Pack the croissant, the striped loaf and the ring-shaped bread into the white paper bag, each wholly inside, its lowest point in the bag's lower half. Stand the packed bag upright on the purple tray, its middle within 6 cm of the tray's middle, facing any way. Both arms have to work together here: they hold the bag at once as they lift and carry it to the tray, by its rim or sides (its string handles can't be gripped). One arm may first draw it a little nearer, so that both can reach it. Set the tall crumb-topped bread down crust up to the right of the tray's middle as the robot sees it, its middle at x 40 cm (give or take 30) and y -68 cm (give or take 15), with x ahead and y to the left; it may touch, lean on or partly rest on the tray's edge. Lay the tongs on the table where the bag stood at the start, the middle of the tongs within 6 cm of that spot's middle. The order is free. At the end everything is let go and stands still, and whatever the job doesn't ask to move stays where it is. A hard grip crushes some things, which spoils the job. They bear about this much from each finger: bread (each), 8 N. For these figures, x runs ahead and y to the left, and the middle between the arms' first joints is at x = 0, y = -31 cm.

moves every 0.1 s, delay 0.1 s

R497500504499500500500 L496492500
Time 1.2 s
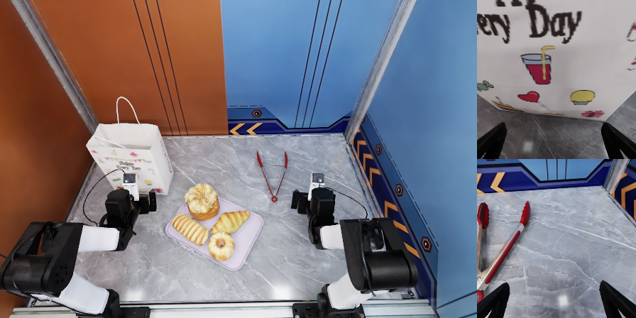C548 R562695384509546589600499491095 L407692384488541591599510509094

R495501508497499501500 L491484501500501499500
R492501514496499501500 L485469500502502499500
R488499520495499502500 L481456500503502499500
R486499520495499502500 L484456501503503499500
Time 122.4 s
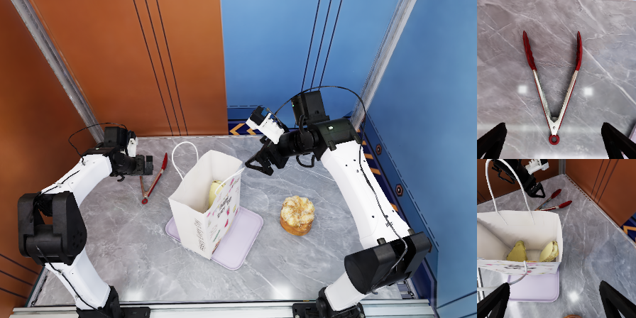C548 R509629372430563534545501589094 L405681401497584554600500505094

hold
hold
hold
hold
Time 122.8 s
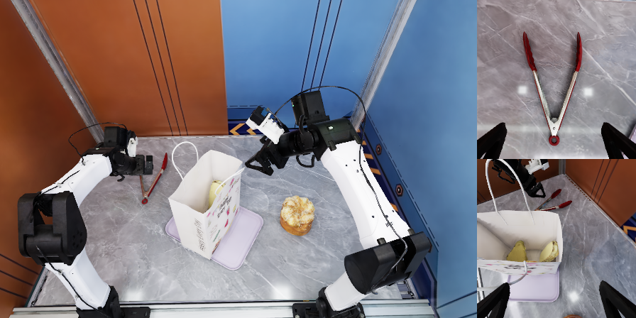C548 R509629372430563534545501589094 L405681401497584555600500505094

hold
hold
hold
hold
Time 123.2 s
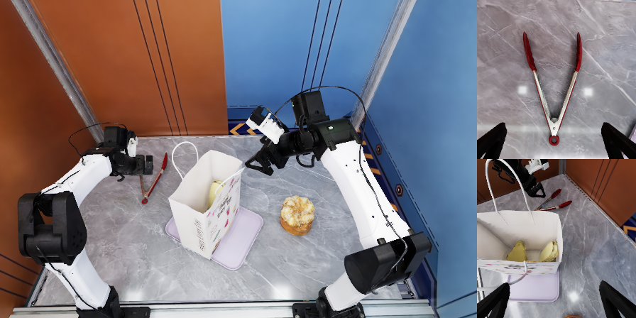C548 R509629372430563534545501589094 L405681401497584555600500505094

hold
hold
hold
hold
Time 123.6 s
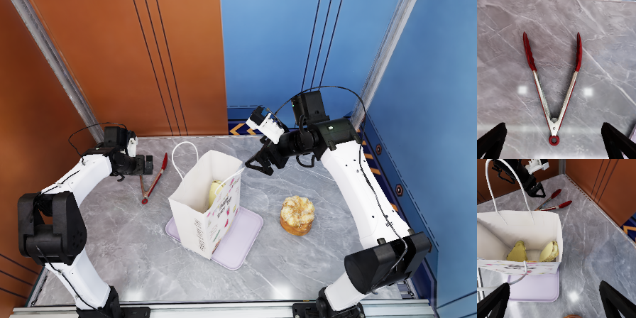C548 R509629372430563534545501589094 L405681401497584555600500505094

done
